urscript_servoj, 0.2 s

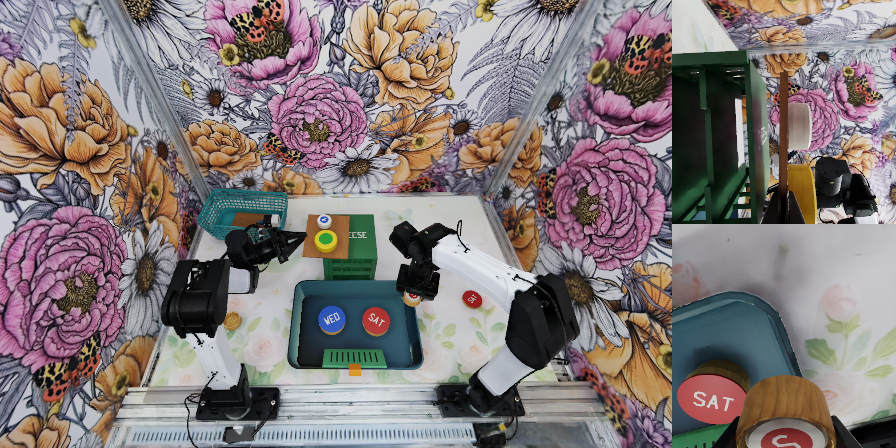R joints 31 95 74 -72 0 50, 241 -159 124, -3 -2 -100, -33 -94 3, 50. L joints 1 107 42 69 66 -90, 397 151 195, 41 -91 2, -6 0 100, 4. Camera -133 47 886, 64 1 -77, -1 -100 -2
servoj([0.5371, 1.6517, 1.2988, -1.2529, -0.0083, 0.8721]) # right
rq_move(119) # right
servoj([0.0099, 1.8674, 0.7254, 1.1960, 1.1551, -1.5714]) # left
rq_move(243) # left

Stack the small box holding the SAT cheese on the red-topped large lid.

servoj([0.6667, 1.6458, 1.3015, -1.2338, -0.0066, 1.0225]) # right
rq_move(148) # right
servoj([-0.0736, 1.8736, 0.7270, 1.1581, 1.0473, -1.5738]) # left
rq_move(255) # left
